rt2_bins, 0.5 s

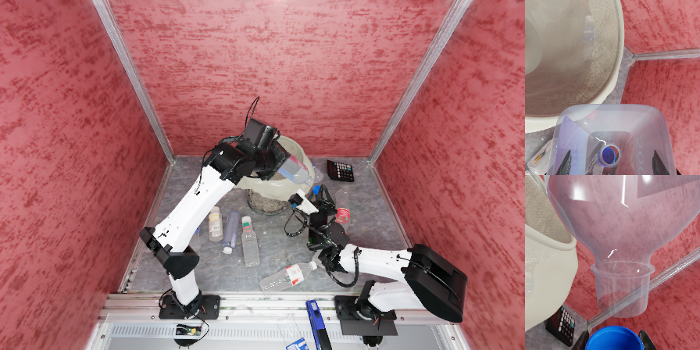R 309 -139 294, 97 -17 18, -24 -49 84, 30. L 343 -1 397, 58 -54 -61, 26 -59 76, 56. Camera -117 63 882, 64 -1 -77, 0 -100 1

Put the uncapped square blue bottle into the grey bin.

0 148 108 100 164 149 138 255 160 148 155 157 83 108 210
